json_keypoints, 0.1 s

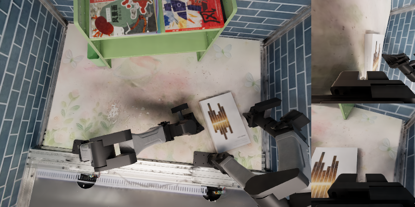R 238 -442 31, 59 24 -77, 38 -92 0, 0. L 149 -237 17, 32 -77 -55, 21 -51 83, 0. Camera 144 1 756, 15 1 -99, 9 -100 0
{"right": {"points": [167.1, -470.9, 123.4, 234.0, -432.6, 30.9, 241.6, -451.0, 30.9]}, "left": {"points": [110.5, -145.1, 84.0, 150.6, -242.6, 25.7, 146.4, -232.3, 9.1]}}

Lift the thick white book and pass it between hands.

{"right": {"points": [165.9, -469.7, 122.7, 232.2, -430.8, 30.0, 239.8, -449.3, 29.9]}}
